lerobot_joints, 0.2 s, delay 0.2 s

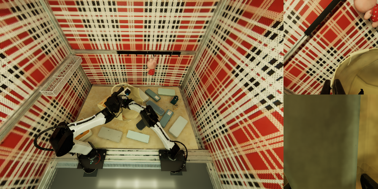R joints 45 149 121 -6 -5 -91, 487 186 59, 54 62 -57, 39 41 82, 77. L joints -40 83 53 36 -33 49, 397 88 338, 99 -14 8, -4 -70 -71, 5. Camera -121 -65 895, 64 0 -77, 1 -100 1
{"right_j1.pos": 44.7, "right_j2.pos": 149.1, "right_j3.pos": 120.8, "right_j4.pos": -5.7, "right_j5.pos": -4.5, "right_j6.pos": -91.4, "right_grip.pos": 87, "left_j1.pos": -40.3, "left_j2.pos": 82.7, "left_j3.pos": 52.8, "left_j4.pos": 36.1, "left_j5.pos": -33.5, "left_j6.pos": 49.0, "left_grip.pos": 5}

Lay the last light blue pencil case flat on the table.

{"right_j1.pos": 44.7, "right_j2.pos": 149.1, "right_j3.pos": 120.5, "right_j4.pos": -5.0, "right_j5.pos": -4.5, "right_j6.pos": -90.8, "right_grip.pos": 88, "left_j1.pos": -41.0, "left_j2.pos": 82.9, "left_j3.pos": 52.7, "left_j4.pos": 34.6, "left_j5.pos": -32.7, "left_j6.pos": 47.8, "left_grip.pos": 0}
